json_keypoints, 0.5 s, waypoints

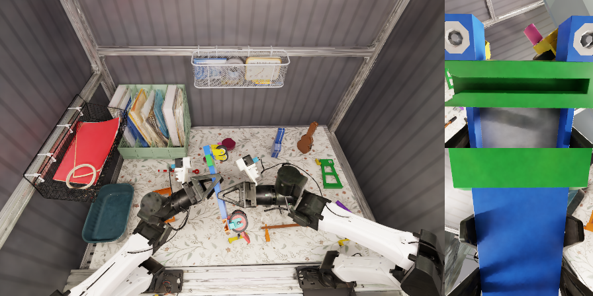R 168 57 334, 4 100 -6, 43 -7 -90, 76. L 211 75 352, 41 -87 27, -43 7 90, 76. Camera -107 67 894, 63 -1 -78, -2 -100 0
{"right": {"points": [162.7, -62.5, 341.0, 147.4, 60.7, 376.9, 188.4, 53.6, 290.3]}, "left": {"points": [162.0, 180.0, 320.2, 189.7, 78.7, 395.5, 231.4, 71.5, 309.3]}}

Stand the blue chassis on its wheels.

{"right": {"points": [161.2, -77.0, 340.2, 140.4, 46.8, 380.1, 186.0, 38.5, 281.9]}, "left": {"points": [162.0, 179.8, 319.4, 198.3, 76.6, 375.8, 221.5, 72.3, 326.7]}}
